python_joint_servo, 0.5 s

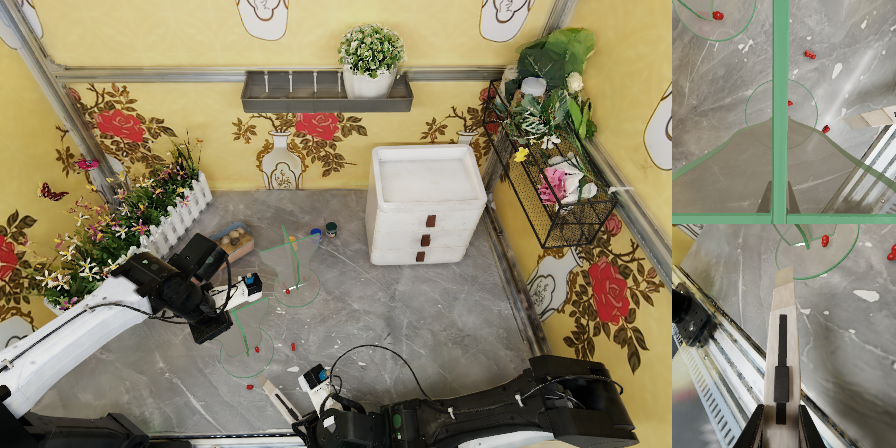R joints 89 63 18 2 16 53, 51 -16 77, 29 70 -65, 58 -67 -47, 25. L joints -34 77 65 -65 7 28, 215 141 163, 12 -22 -97, -88 -48 -1, 5. Camera -138 -71 894, 64 -2 -76, -2 -100 1
right.servo_j([1.557, 1.094, 0.308, 0.040, 0.283, 0.929])
right.gripper.move(0.025)
left.servo_j([-0.592, 1.348, 1.135, -1.133, 0.116, 0.485])
left.gripper.move(0.005)

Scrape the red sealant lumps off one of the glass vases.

right.gripper.move(0.000)
left.servo_j([-0.519, 1.428, 1.232, -1.195, 0.253, 0.941])
left.gripper.move(0.000)
